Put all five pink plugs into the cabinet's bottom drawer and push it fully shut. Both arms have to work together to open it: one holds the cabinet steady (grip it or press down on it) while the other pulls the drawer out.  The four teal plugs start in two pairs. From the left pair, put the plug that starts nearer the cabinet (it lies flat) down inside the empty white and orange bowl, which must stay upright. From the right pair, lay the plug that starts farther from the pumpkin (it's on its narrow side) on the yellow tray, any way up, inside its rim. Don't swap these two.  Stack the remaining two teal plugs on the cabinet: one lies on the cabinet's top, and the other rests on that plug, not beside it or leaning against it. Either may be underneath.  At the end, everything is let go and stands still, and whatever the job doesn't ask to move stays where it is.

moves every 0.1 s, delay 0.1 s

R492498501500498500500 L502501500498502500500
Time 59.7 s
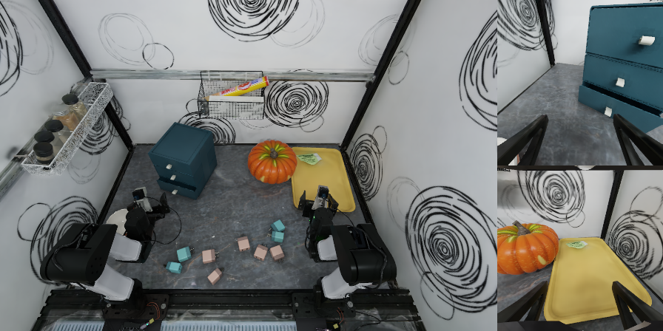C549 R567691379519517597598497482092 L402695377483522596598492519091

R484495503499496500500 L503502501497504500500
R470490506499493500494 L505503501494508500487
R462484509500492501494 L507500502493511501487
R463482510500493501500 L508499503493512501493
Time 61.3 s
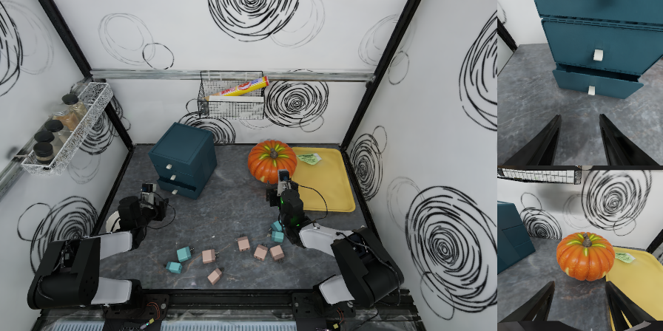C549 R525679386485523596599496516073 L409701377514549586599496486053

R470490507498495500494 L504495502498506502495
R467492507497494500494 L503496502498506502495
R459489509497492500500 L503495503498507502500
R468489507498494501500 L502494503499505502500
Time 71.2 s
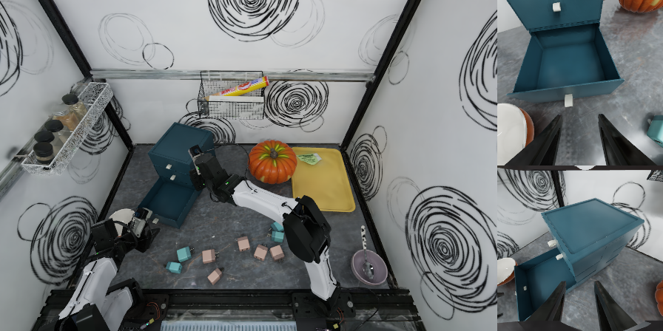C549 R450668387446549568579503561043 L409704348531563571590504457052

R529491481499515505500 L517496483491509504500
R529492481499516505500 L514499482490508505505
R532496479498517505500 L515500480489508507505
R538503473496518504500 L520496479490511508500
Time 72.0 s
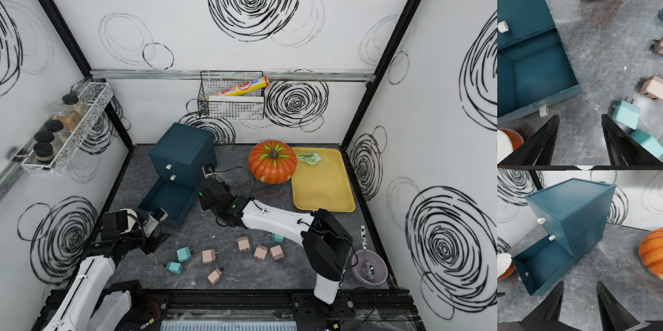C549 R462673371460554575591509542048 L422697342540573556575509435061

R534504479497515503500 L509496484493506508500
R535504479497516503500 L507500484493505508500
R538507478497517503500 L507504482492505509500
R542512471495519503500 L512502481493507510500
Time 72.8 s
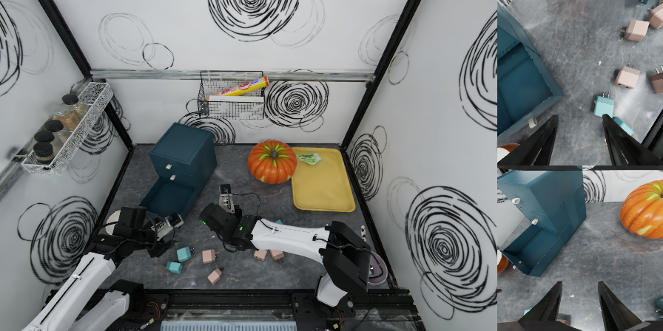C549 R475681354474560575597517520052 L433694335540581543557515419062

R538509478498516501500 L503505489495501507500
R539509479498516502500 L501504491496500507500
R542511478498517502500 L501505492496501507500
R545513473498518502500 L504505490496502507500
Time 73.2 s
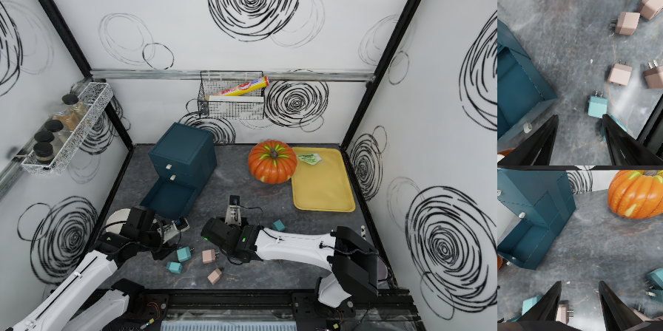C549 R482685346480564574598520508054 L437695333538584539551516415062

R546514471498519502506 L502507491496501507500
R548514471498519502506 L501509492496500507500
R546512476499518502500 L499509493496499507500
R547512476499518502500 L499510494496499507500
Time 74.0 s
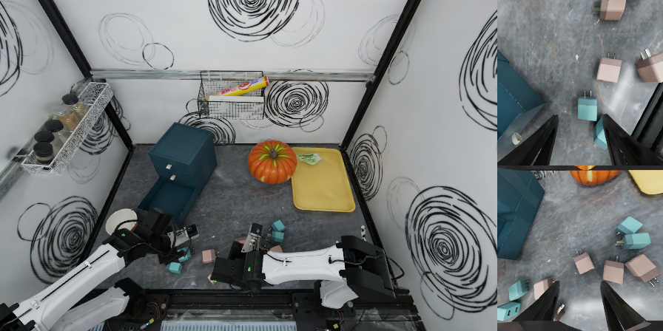C549 R496695326493571570595527483059 L441700329532590529541515410062

R533510494503511496500 L495504500499497503500
R530508497504509495500 L495503500499497502500
R527508498504508494500 L495504499499497502500
R525506500504506494500 L494504498499497502500
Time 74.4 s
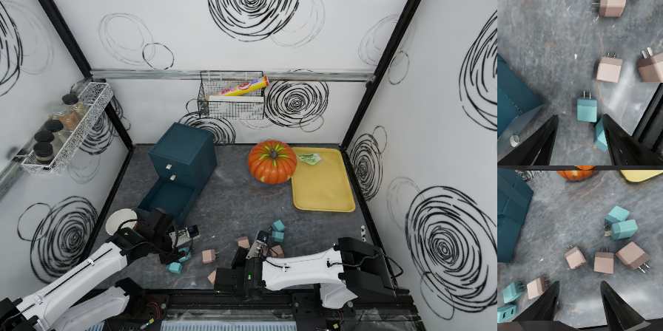C549 R500698322496573569592529474059 L441701329531590529540515410062

R523505502505504493500 L494505498498497503500
R522506504505503492500 L494507497498497503500
R521508504505502491500 L494508497497497503500
R520508505505502491500 L494508497497497503500
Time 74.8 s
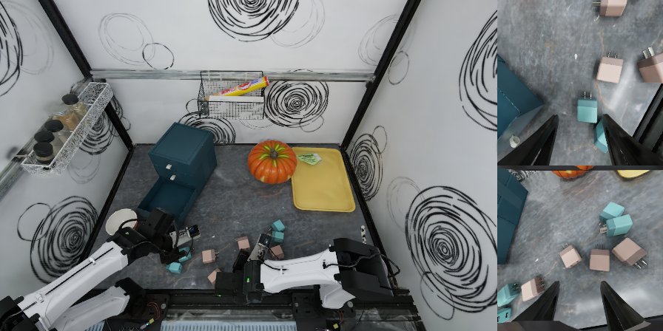C549 R502701321499573568592528472059 L442701329531591529540515410062

R518505505505502492500 L494508496497497503500
R516502505505502493500 L494507496498497503500
R516500505505501494500 L494506496498497503500
R516498505505501495500 L493506496498497503500
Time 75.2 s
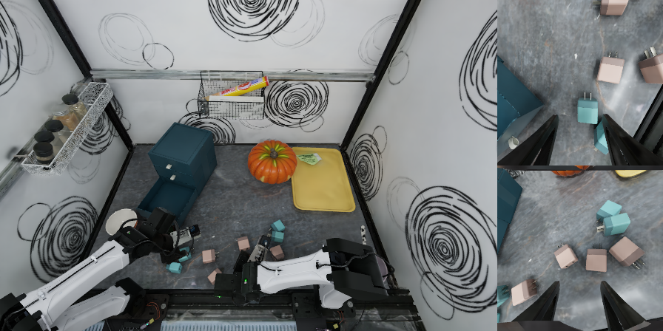C549 R503703321502573568592525471059 L442702330531591528540514410062

R515497505505501495500 L493506496498497503500
R516497505505501495500 L493506496498497503500
R516497505505501495500 L493506496498497503500
R516497505505501495500 L493506495498497503500
R516497505505501495500 L493506495498497503500
R516497505505501495500 L493506495498497503500
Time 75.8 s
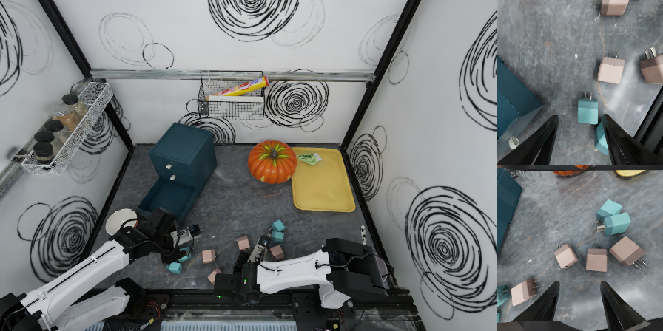C549 R503703321502573568592525471059 L442702330531591528540514410062

R514496505505501495500 L493506495498497503500
R510495504504501496500 L493506495498497503500
R506495502502500498500 L493506495498498502500
R504496501 L494506495498498502500
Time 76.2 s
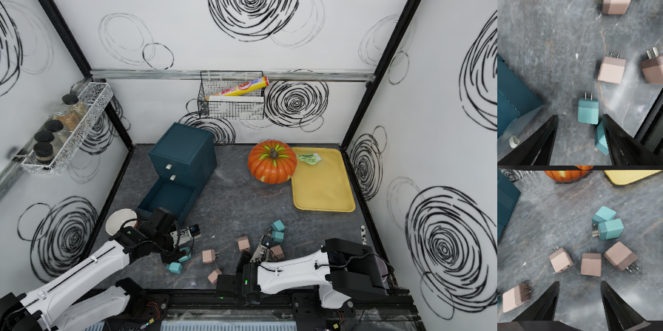C549 R506704322505571571593522471059 L442702330530591529541515410062

R503497501 L494506495498498502500
R503497501 L495505495498499502500
R503497501 L494505495498498502500
R503497501 L494505495498498502500
R503497501 L494505495498498502500
R503498501 L494505495498498502500
R503499501 L494505495498498502500
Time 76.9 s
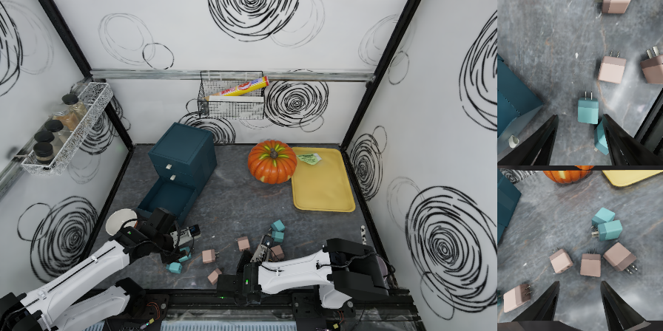C549 R506703322505570571593523471059 L441702330530591528541515410062

R502500501 L495504496
L496503496
L497501497
L498501498
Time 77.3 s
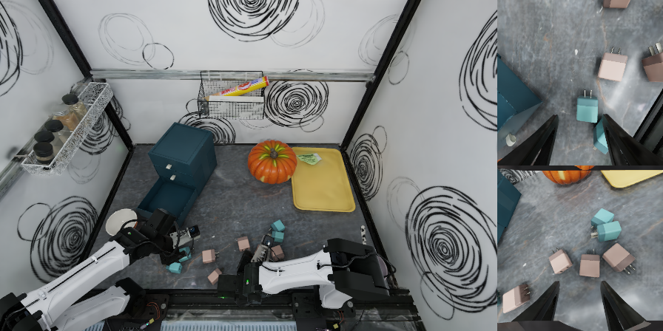C549 R506703322505570571593522471059 L441703329528592528542514410062

L498501498
L498501498
L498501498
R501503503500502498507 L500507499497501502506
R502506506500503497507 L502512500495501503506
R503514511500506493500 L504523501490502506500
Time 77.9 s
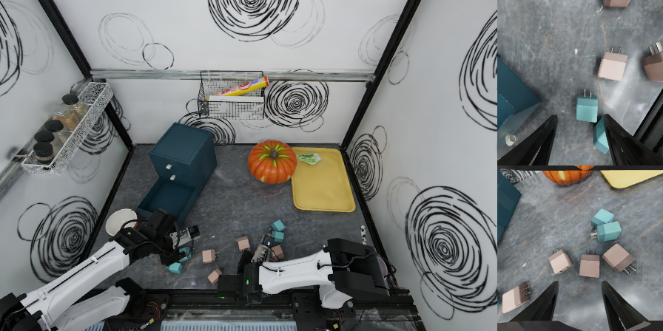C549 R506703322506570571593522471063 L440704329528592527542514410066

R505522517499509489500 L507529503488503507500
R503526517499509488500 L507527504489502507500
R499525514499508490500 L507519507491502506500
R495521508499504492500 L508506510496501502500
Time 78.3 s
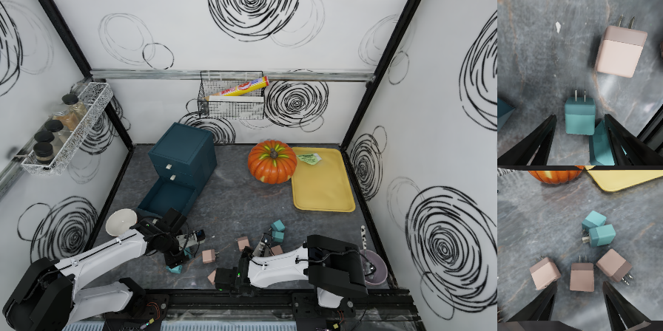C549 R510710326521569569593509463065 L440715327518598510540502408068

R493519505499503494500 L508502511498501501500
R493514503499502496500 L505500507
R493511503499501497500 L504499505
R494507502 L504498504500501500460
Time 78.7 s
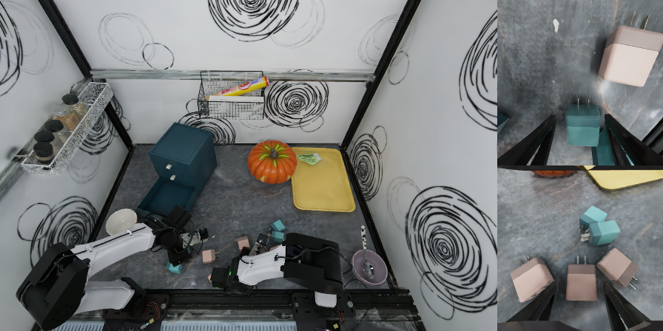C549 R510715328528568568592500461065 L441717328516598507540500408068

R495505502 L504498504500501500460
R495504502500501501460 L503498504500501500460
R495504502500501501460 L503498503500501500460
R495504502500501501460 L503490503503501498460
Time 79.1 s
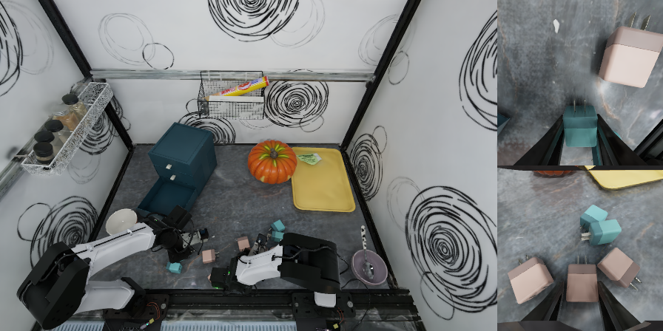C549 R510715328529567568592499461044 L441717329516599507540500408040

R495504501500501501461 L503482503505501497460
R496498501500501503461 L498468505510499494490
R496491501500501506461 L493458505513498493490
R496488501500502507490 L490460504512498494490
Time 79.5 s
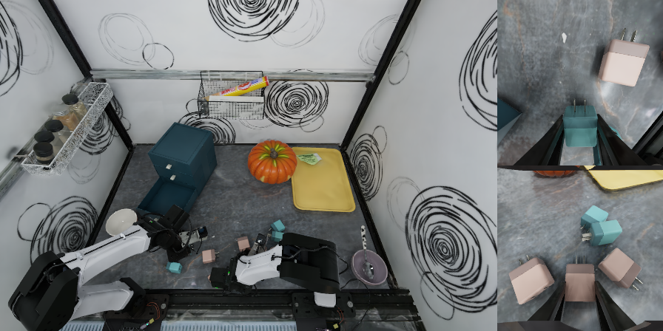C549 R510715328529567568592500461040 L442712330520597514540505409040

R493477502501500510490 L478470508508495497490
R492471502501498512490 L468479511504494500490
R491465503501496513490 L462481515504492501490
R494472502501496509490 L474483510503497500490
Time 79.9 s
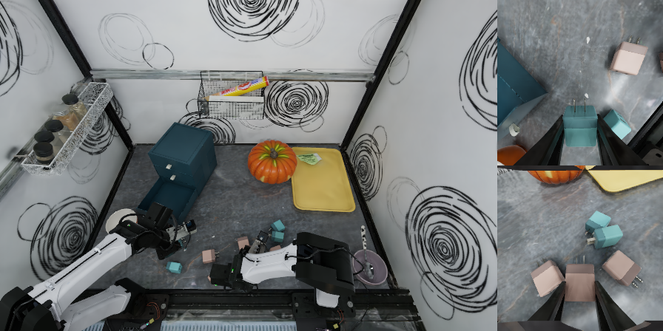C549 R507708329520569570592511462031 L433703333521594526550512414040

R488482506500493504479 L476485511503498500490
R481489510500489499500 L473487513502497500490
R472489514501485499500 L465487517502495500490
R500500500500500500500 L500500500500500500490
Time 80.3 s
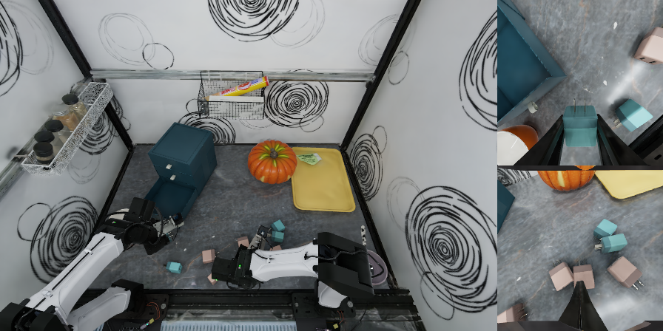C549 R505703330513569571594514469000 L422701337516594530558515420040

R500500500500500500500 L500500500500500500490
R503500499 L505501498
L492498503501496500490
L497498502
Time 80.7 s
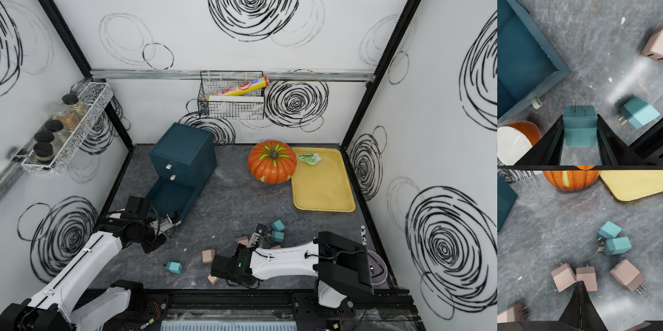C549 R504703331512569571595513471000 L421701337516594530558515420040

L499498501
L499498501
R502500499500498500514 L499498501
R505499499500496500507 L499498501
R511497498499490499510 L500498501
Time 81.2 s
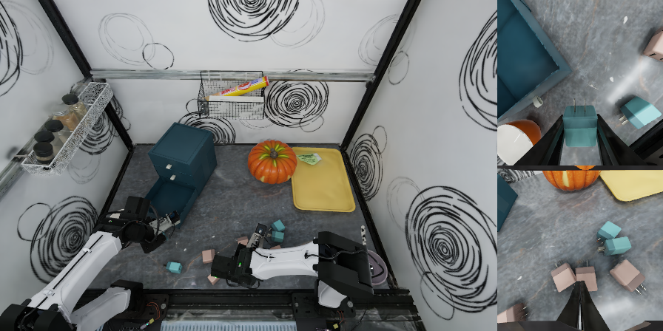C549 R505703331512569571595513471005 L421701337515594530559516421040

R514494498499485500500
R515493497498479500517
R515494496497476499513
R513496495496474498519
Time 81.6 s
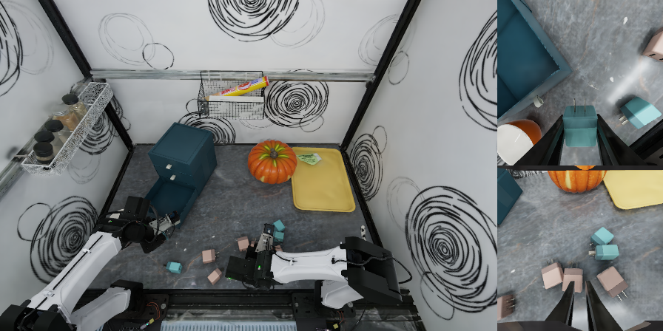C549 R512701330504569572598510484020 L421700337515594530559516421040

R512497494496473497513
R511497494496472496519
R511497493496471496512
R510499492496470495518
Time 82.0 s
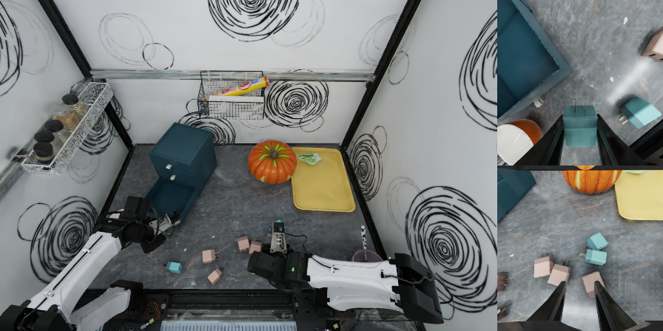C549 R521698329490570571599508506044 L421700337515594530559516421040

R508500491496470495512
R503503491496475494507
R499509490495479494507
R496514490494482494507
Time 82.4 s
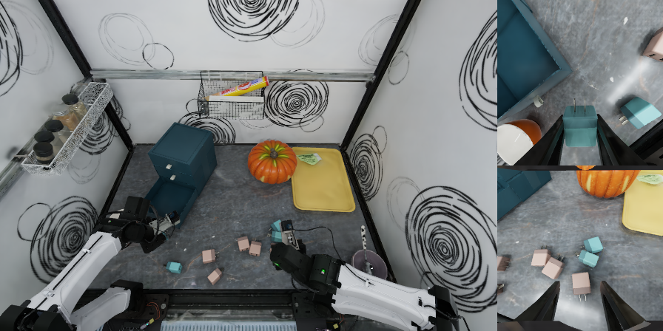C549 R526696329478570567596506526059 L421700337515594530559516421040

R497514492494485496500
R495509494496487499500
R492507495496490500500
R490508495497492501500
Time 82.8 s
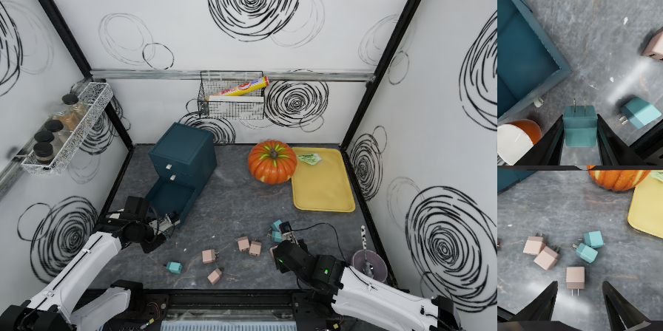C549 R529699328477575562594499535064 L421700337515594530559516421040

R489509496496494501500
R490509497497495502500
R489505498497496503500
R488501499499497505500
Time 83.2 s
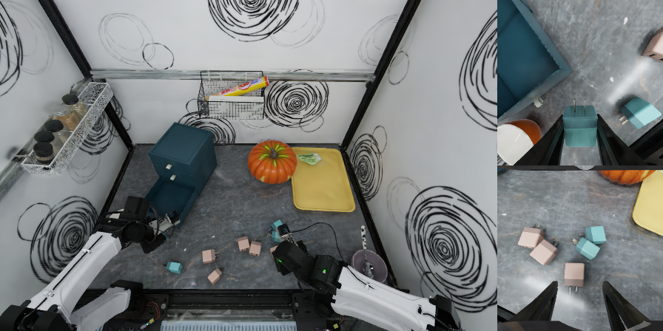C549 R529703327479578559592496539064 L421700337515594530559516421040

R487498500499497506500
R487498500499497506500
R487498500499498506500
R487497500499497506500
R487497500500497506500
R487497500500497507500
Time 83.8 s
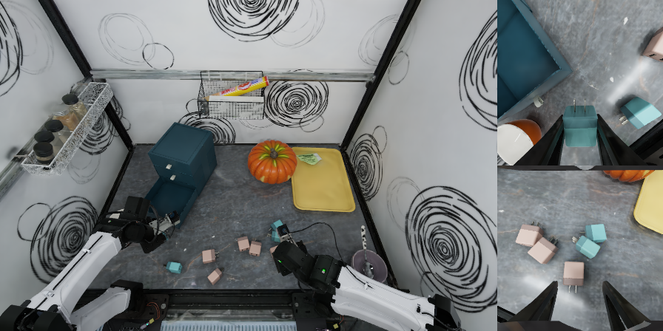C549 R530703326479578559592495539064 L421700337515594530559516421040

R487497501500498507500
R487497501500498507500
R487496501500498507500
R487496501500498507500
R487496501500498507500
R487496500500497507500
R487496500500497507500
R488497500500498506500
R490498500500498505500
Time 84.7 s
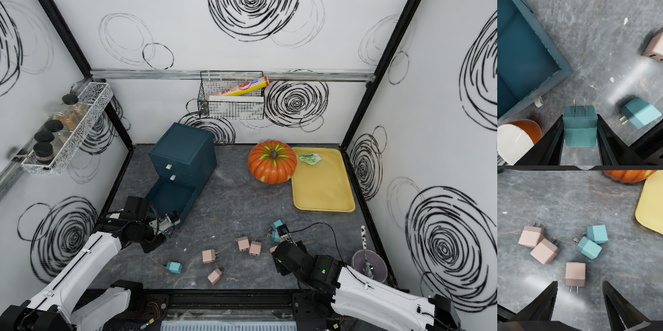C549 R529703327478578559592496539064 L421700337515594531559516421040

R490498500499498505500
R491498501499498504500
R491498500499498504500
R491498500500498504500
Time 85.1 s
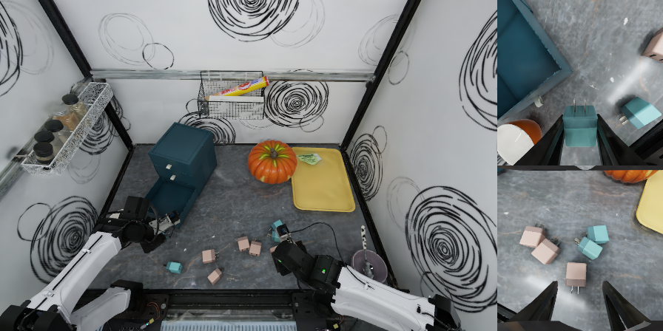C549 R529703326477578558592497540064 L421700337515594531559516421040

R491498500500498505500
R491497501500498505500
R491497501500499505500
R491497500500498504500
R488500504502499508500 L493499503500499500490
R486504507504500511500 L487498505500497500490
R482509512506501516500 L476496510500495501490
R478510516509501520500 L469496513500495501490
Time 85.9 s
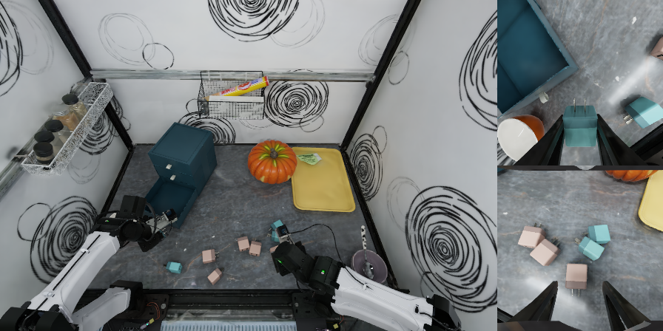C549 R528706327476577559592498539064 L417699339513594533563517424040

R476504516509501520500 L474498510499497501490
R475499515507500516500 L474498510500498500490
R475495514504499512500 L474496512500498500490
R478499513502499508500 L468495515500496500490
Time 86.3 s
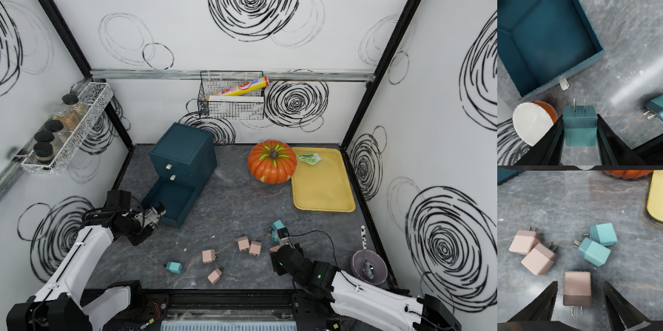C549 R526712330471571564593505536064 L406697343507594535570520431040

R482503508499499504500 L467495517501497500490
R484503505497498501500 L467495517501497500490
R486499504498498502500 L476497514501499500490
R484494505499498503500 L479498514501499499490
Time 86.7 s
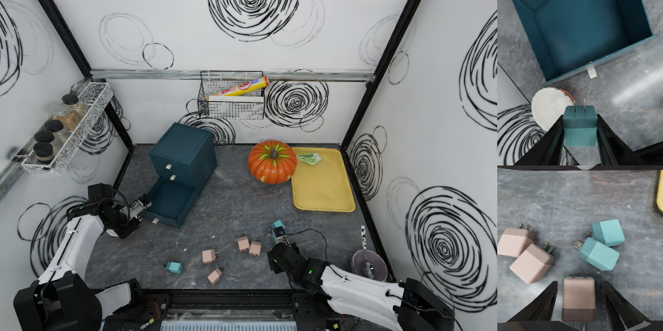C549 R526717331476576561594501535064 L393695348502594535576522439040

R483490506500498505500 L479499514501499499490
R483488507501499506500 L478499513501498499490
R484488506501499506500 L479499514501498499490
R485489505501499507460 L483500512501499499490
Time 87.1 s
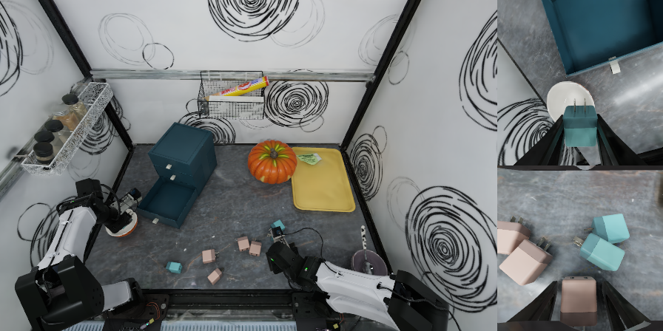C549 R525718331479578559593499535064 L384693352499593536579523443040

R485489505502498507460 L485502511501499499490
R486490505502498507460 L489505509500499498490
R486490505502498507460 L492507508
R486482504502498507460 L494508507498500497490
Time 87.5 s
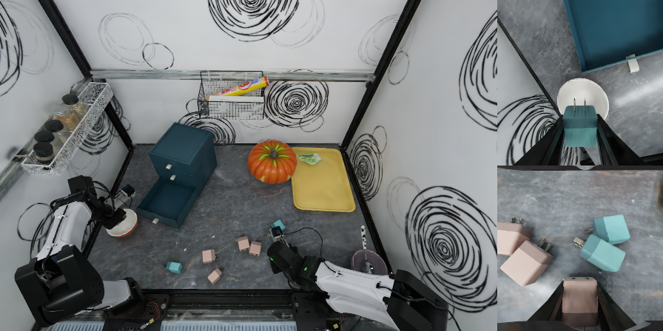C549 R525718331478578559593499536040 L379693354496593536581524447040

R487475504502498507460 L494508507498500497490
R483462504503497508490 L495508506498501497490
R479453504503495508490 L495508505498501497490
R481457502502494506490 L497507504498501498490
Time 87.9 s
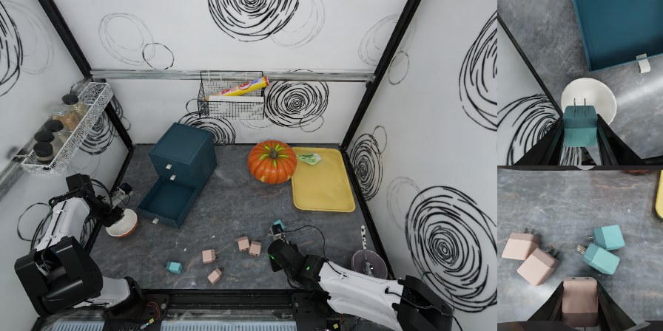C549 R523711333475575561593502536040 L376694356496594535583522448040

R472467501500492504490 L500507503499501498490
R463478500499489502490 L501507502499502498490
R452480502500487502490 L501508502498502497490
R446482504501486503490 L501509502498502497490
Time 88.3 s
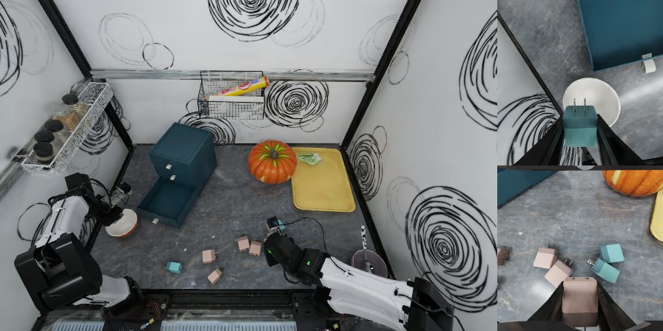C549 R517703334471574560591502541040 L375694356496594534583522449040

R441480507502486506490 L502509502498502497490
R437476508504486509490 L503508501498502497490
R449478507504489510490 L503507501499502497490
R449479506503489510490 L503507501499502497490
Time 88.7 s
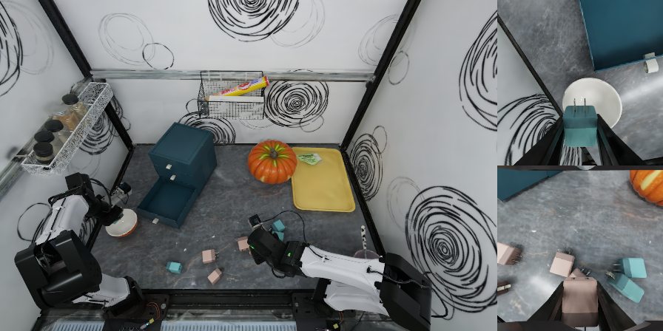C549 R505703335468577556586499551040 L374695357497594533583521449040

R447479507503489509490 L503508500498502497490
R438479507503487508490 L504508501498502497490
R449479505503489508490 L504508501498502497490
R449479505503488509490 L504508501499502497490
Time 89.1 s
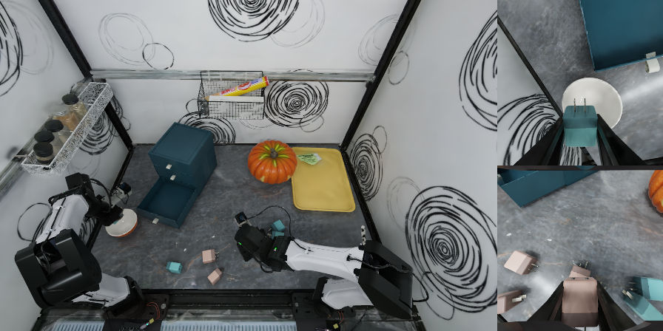C549 R493701337463576553582499558040 L374696357497595532583520449040

R448479505502488508490 L504508501499502497490
R440480506502486508490 L504508501498502497490
R449481503502488508490 L504508500498502497490
R449480504502488508490 L504508500498502497490
